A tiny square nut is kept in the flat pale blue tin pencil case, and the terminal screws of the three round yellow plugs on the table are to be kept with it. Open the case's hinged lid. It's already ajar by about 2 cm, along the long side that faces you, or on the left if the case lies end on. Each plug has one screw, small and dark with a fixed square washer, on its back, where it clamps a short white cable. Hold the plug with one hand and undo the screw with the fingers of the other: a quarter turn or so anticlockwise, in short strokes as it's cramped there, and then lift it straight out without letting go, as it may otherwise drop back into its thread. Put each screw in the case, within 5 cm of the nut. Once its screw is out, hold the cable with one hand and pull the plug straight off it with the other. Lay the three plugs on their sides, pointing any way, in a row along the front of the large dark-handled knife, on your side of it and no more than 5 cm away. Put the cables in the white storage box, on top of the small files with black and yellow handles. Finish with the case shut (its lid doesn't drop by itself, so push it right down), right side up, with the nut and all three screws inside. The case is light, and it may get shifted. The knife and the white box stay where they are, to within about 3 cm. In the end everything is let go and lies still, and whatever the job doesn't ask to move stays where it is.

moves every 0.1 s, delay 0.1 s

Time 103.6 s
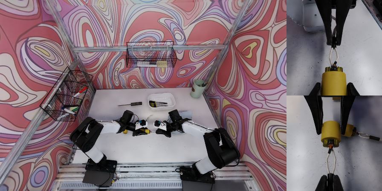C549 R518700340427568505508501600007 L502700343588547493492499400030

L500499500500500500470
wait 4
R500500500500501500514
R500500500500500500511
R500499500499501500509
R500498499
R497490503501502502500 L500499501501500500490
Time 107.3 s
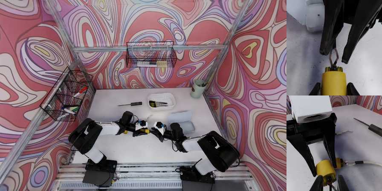C549 R508693342414529541543499590018 L502700343588547497496502400031

R494506500
R497504500
R498502500
hold
hold
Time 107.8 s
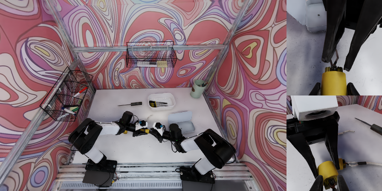C549 R506694341413529541543500590018 L502700343588547497496502400031

hold
R500502501
R500502500
hold
hold
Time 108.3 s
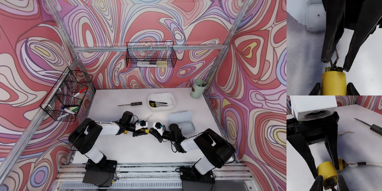C549 R506694342413528541543500590018 L502700343588547497496502400031

hold
R499501501
R499502502
R499502503
R498502503
R497500503
R496498503
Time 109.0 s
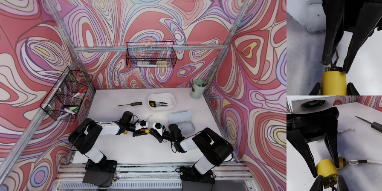C549 R506696342414530541543501590018 L502700343588547497495502400031

R497497503
R497496503
R497496503
R498496503
R498496503
R498496503
R498496503
R498496503
R498496502
R498496502
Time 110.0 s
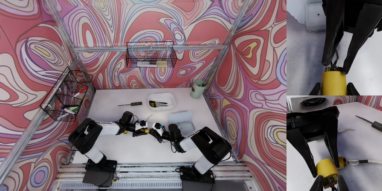C549 R506696342414530541543501590018 L502700343588548497496501400031

R498496502
R498496501
R499497501
R499498500
R499498500
R499498500
R499498500
R499498500
R499498500
R499498500
R499498500
R500498500
R499498500
R499498500500500500488
R499498500500500500488
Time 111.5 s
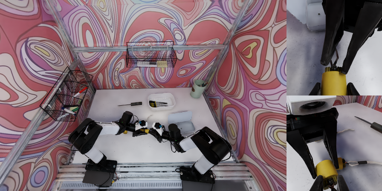C549 R506696342414529541543500590018 L502700343588548497496501400031

R500498500500499500495 L501498498
L501498498501502499490
R499500496499495500500 L500499496500504499490
R498501493499493500500 L500499493499506499490
R498501491499488501500 L499499492499511499490
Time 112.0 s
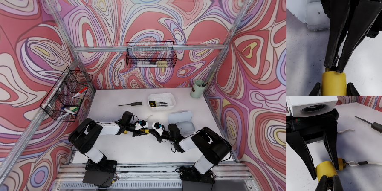C549 R505696342413530540542501591007 L501701343587548497496500400031

R498501489499484501500 L499499491498515499490
R498500490499481501500 L499498493499518498490
R498502489499479501500 L497499492498519499490
R498503487498478501500 L496500491498519499490
R499503487498477501500 L496500491498519499490
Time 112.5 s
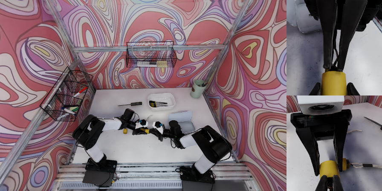C549 R506696342409530528530502595007 L502700343586548484482499402031

R499503486498477501500 L495500491498519499490
R500503486498478501500 L495500491498519499490
R500503486498478501500 L495500491498519500490
R501503486498479502500 L495500491498518500490
R501502489499481502500 L496500493498516500490
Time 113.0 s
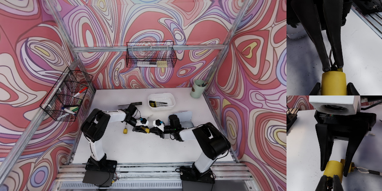C549 R506695342405530509510503599007 L503700344581548466461500408031

R501501490499482502500 L496500494498515499490
R500500494501487502500 L497500497499511499490
R499498497502490502500 L499500498499508499490
R499499494501493503500 L498500496498505499490
R502508491497495500500 L496500495497503501490
